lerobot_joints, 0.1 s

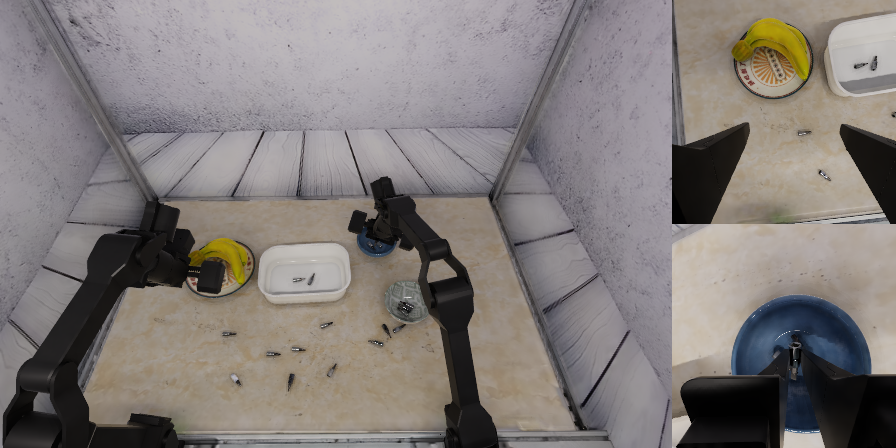R joints 13 137 116 -45 0 30, 543 -173 46, 39 10 -92, -25 -95 -21, 8. L joints -8 79 79 -68 0 0, 300 262 211, 38 -5 -92, -14 -99 0, 85. Camera -128 -56 885, 66 0 -76, -1 -100 -1
{"right_j1.pos": 13.5, "right_j2.pos": 136.6, "right_j3.pos": 115.8, "right_j4.pos": -45.5, "right_j5.pos": 0.0, "right_j6.pos": 30.5, "right_grip.pos": 9, "left_j1.pos": -7.7, "left_j2.pos": 78.8, "left_j3.pos": 78.9, "left_j4.pos": -67.8, "left_j5.pos": -0.2, "left_j6.pos": -0.1, "left_grip.pos": 98}

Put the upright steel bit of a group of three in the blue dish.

{"right_j1.pos": 13.5, "right_j2.pos": 137.0, "right_j3.pos": 115.4, "right_j4.pos": -44.6, "right_j5.pos": -0.1, "right_j6.pos": 30.3, "right_grip.pos": 25, "left_j1.pos": -7.7, "left_j2.pos": 78.8, "left_j3.pos": 78.9, "left_j4.pos": -67.8, "left_j5.pos": -0.2, "left_j6.pos": -0.1, "left_grip.pos": 100}
